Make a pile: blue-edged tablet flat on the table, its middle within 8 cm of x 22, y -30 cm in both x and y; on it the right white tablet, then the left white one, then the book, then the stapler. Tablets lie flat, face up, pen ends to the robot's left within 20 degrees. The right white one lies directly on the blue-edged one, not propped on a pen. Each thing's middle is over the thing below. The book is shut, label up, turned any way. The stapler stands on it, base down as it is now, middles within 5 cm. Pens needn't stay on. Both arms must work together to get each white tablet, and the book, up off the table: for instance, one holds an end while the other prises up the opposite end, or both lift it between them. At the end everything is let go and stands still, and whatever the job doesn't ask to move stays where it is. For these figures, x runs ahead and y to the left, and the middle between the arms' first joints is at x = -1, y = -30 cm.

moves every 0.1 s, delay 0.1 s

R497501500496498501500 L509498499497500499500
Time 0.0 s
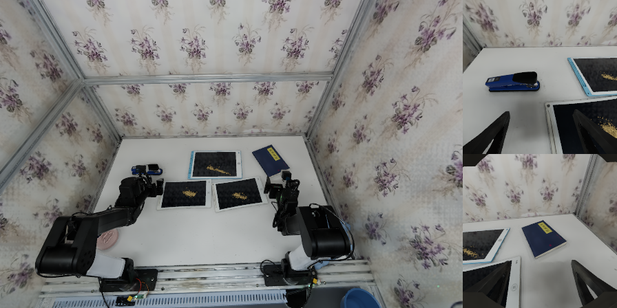C551 R555699374503522598600503497091 L408703376503546589600498497090

R494502500491497501500 L519496497494499497500
R488501500485494503500 L534493495489498495500
R483498503482493504500 L546486496488497494500
R477504502477490505500 L554485495486494493500
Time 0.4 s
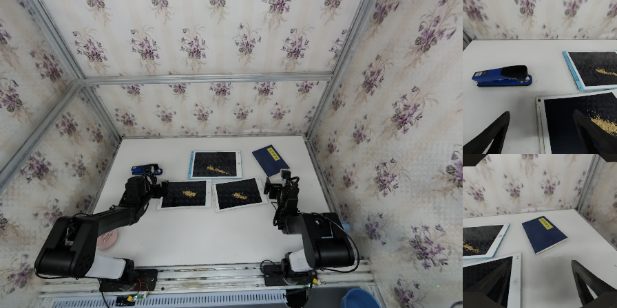C551 R554698374501529596600504498091 L417704374507553585600495495090

R473514497471489505500 L557492490482492492500
R471521493467488505500 L558500486479490492500
R470520491466488506500 L556506485477489493500
R471518490467488506500 L555513484475489494500
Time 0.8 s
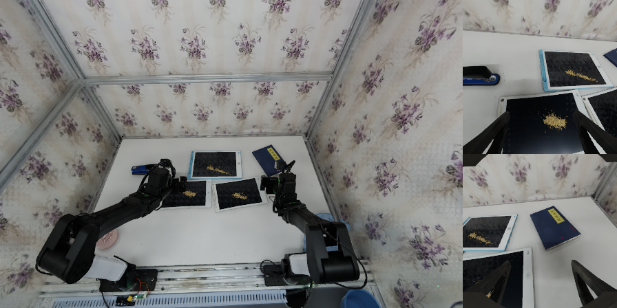C551 R548698376492547588600507505091 L437698374512561579599487494090

R471520488467489506500 L555515483475489495500
R470526486466489506500 L555515483476489495500
R470526485466489506500 L556515483477490494500
R472525486468489506500 L552518483478490495500
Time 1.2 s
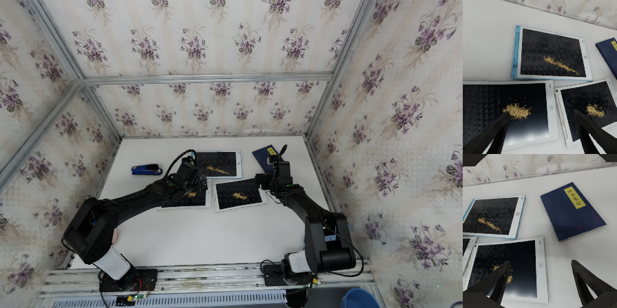C551 R541701376481569570598513513091 L460701371515576564598479502090

R474524486470489506500 L549520484479491495500
R477524486474490505500 L541523485481492495500
R480524486477491505500 L534523486482494496500
R484520488482492504500 L521521488486495497500
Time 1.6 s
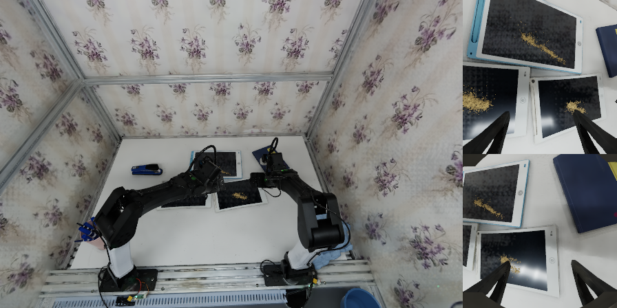C551 R534709375473586543596523516091 L481707368518586549596473512090

R487516490487494503500 L514517491489496498500
R490507493492495503500 L506510493493497499500
R492501496496496502500 L504504495495498500500
R493497499498496502500 L503500497497499500500
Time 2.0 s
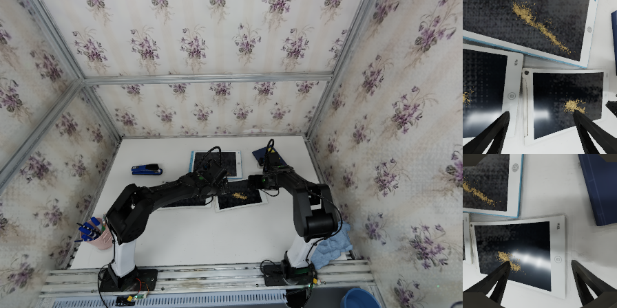C551 R532714373470590531595526516091 L485713366518589541594472518090

R494497500499497502500 L502499498
R494498500499497502500 L501500498
R494498499499497501500 L501501498
R495498500 L501501498
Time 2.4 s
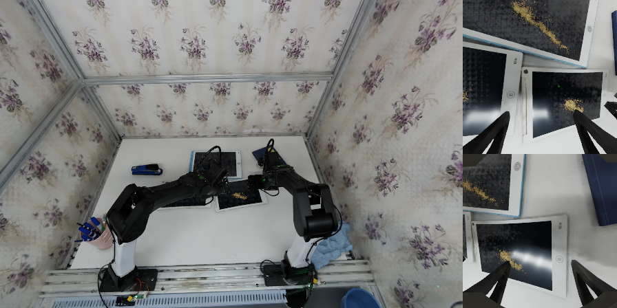C551 R531714373469590530595527517091 L485712366519590540594472519090

R496499499 L500501498
L500501499
hold
hold
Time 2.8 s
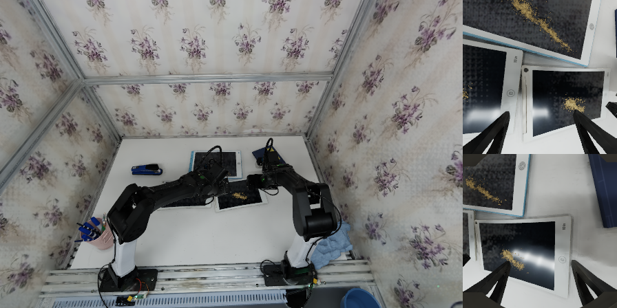C551 R530714373468590529594528519091 L485713366518590539594473520090

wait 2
R503502500 L502501500
R506503500500501500500 L504503500
R507504500 L506504500
R508506499 L506504500
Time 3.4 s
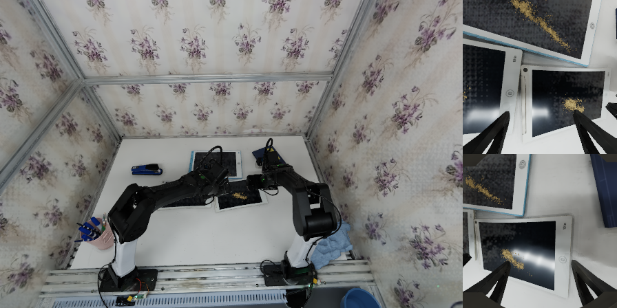C551 R530714373468590528594528519091 L486713366518591539594473520090

R508508499 L506504501
R509509499 L505504502
R509511498 L505504503
R507511498 L504503504
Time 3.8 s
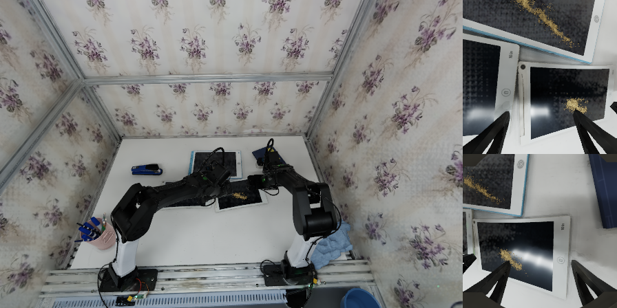C551 R531715373467590528594528520091 L487715365517591537595474520090

R506511498 L504502504503499499500
R506511498 L504501504503499499500
R506511498 L503500503
R506511499 L502501503
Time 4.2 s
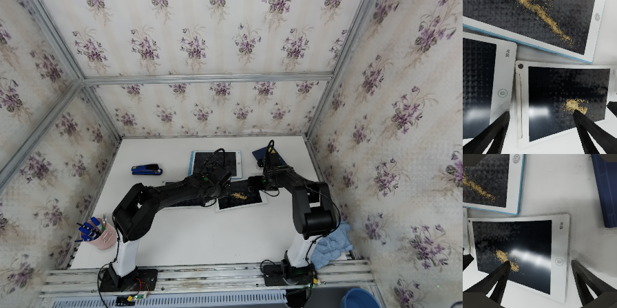C551 R531717373467590528594528520091 L488716365518591538594474520090

R505511499 L500500504
R504510499 L500500504
R505510498 L500500504
R505510498 L500500504
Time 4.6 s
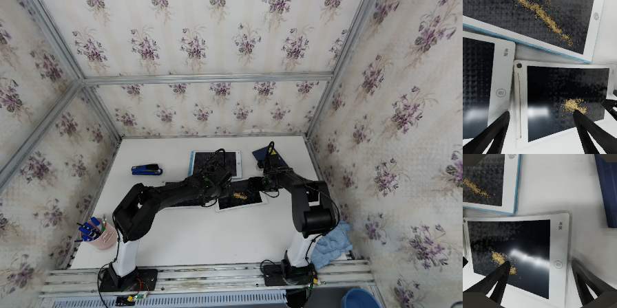C551 R532719373467590528594528520091 L488716365518591538594473520090

R505512498 L499500504
R500500500500500500500 L500500500500500500500
R500500500 L500500500
hold
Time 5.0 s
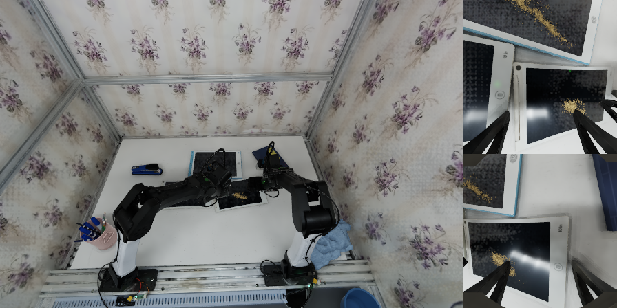C551 R531719373467590529594528520091 L489716365518590539594473520090

R503500500
R503500500
R503500500
R502500500
R505500497500502500500 L500503499501500500500
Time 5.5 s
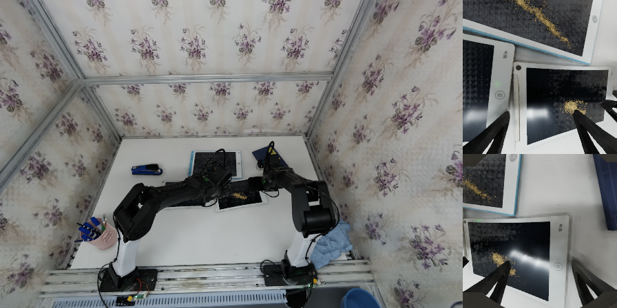C551 R531719373467590529594528520091 L489716365518590539594473520090

R509499495501503501500 L499507498502500501500
R508500495501503501500 L499509498
R508501495 L498511497
R506502495 L497512497
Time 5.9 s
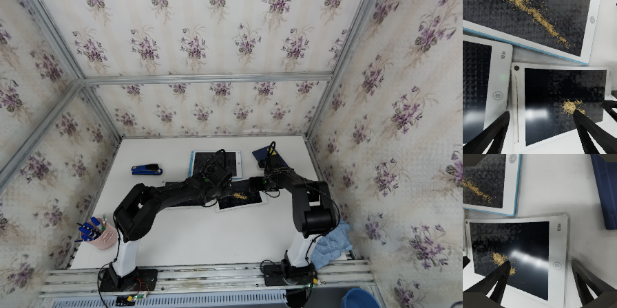C551 R532719373466589529594529520091 L489716366519590540594472519090

R506503495 L496512498
R506503495 L496513498
R506503495 L496512498
R506503495 L496510498
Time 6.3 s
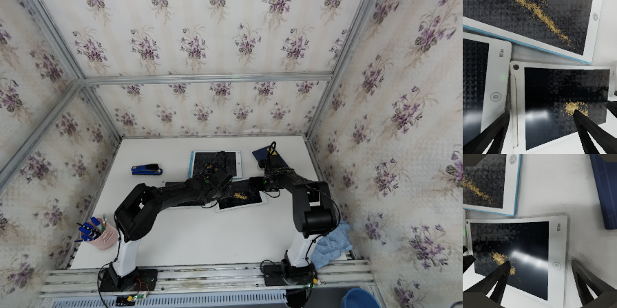C551 R532718373466589530594530520091 L489718365518590540594472519090

R506503495 L496508498
R506503495 L496508498
R505503495498502498500 L496507498
R504503495498502498500 L497506498
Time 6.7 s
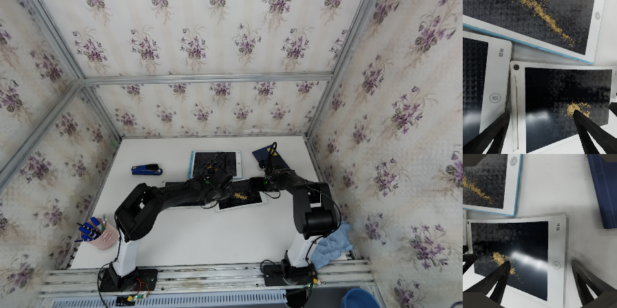C551 R532718373465588532593530520091 L489719365518590541594472519090

R503503495498501498500 L497504499
R503503495 L497504499
R502503496 L498504498
R501502497 L499504497
